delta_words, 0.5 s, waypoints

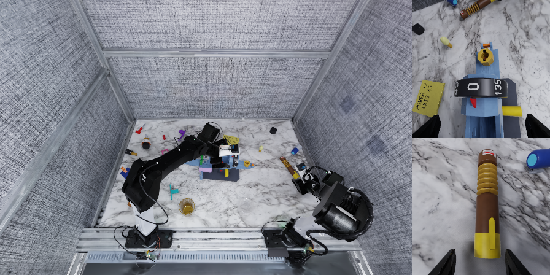R 488 844 406, -11 68 72, 91 -23 35, 50. L 104 705 452, 70 70 14, -7 27 -96, 88. Camera 878, 0 78 63, 100 0 0

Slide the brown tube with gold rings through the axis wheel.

R right 5 down 6 away 10 tipaway 1 cw 2 tipright 2 close 1 L right 0 open 1
